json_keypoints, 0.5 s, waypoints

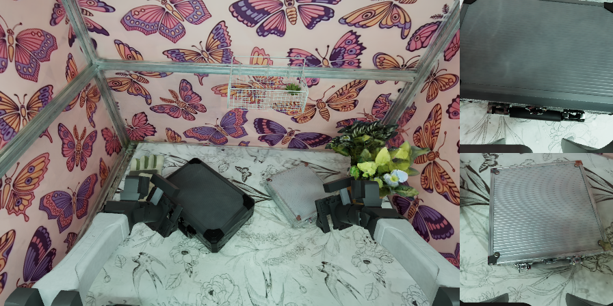R 327 -268 95, 58 25 -77, 39 -92 0, 73. L 286 260 102, 51 -36 -78, -57 -82 1, 72. Camera -82 47 822, 69 3 -72, 5 -100 2
{"right": {"points": [256.7, -298.2, 187.7, 308.3, -225.0, 95.2, 345.0, -310.5, 94.9]}, "left": {"points": [224.7, 303.3, 195.4, 259.5, 221.6, 102.4, 311.9, 297.7, 101.1]}}

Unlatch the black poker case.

{"right": {"points": [262.4, -295.4, 164.0, 305.4, -217.1, 71.3, 351.4, -298.0, 71.0]}, "left": {"points": [225.6, 302.0, 186.0, 255.1, 217.7, 93.5, 312.6, 290.0, 92.1]}}
